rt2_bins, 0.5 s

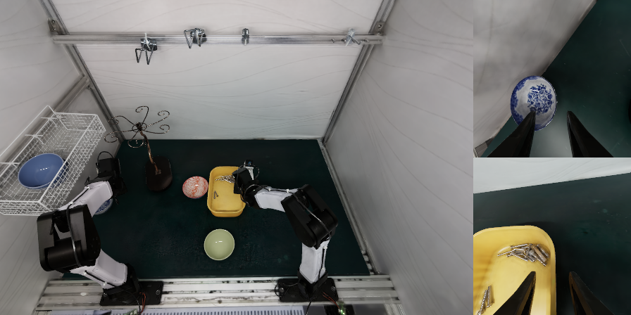R 426 -98 61, 76 6 -64, -3 -99 -13, 49. L 354 476 103, 35 56 -75, 61 -75 -26, 43. Camera -136 -46 883, 65 -2 -76, -2 -100 1

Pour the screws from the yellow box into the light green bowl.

0 128 130 126 128 129 130 180 127 128 128 128 128 128 135
